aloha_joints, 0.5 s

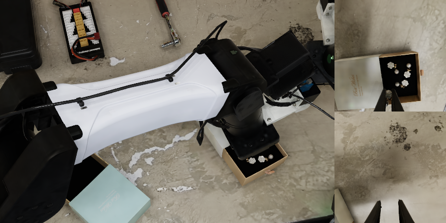R joints -8 66 38 -34 0 0, 267 -338 91, 45 -6 -89, -14 -99 0, 27. L joints -71 133 114 -53 -1 7, 180 -190 68, 12 -28 -95, -98 -20 -6, 10. Camera -120 4 725, 49 -10 -87, -20 -98 0
[-1.238, 2.329, 1.998, -0.925, -0.023, 0.131, 0.11, -0.135, 1.147, 0.657, -0.592, 0.002, 0.006, 0.28]

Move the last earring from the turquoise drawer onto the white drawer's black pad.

[-1.245, 2.341, 2.012, -0.914, 0.000, 0.127, 0.09, -0.135, 1.147, 0.657, -0.592, 0.002, 0.006, 0.29]
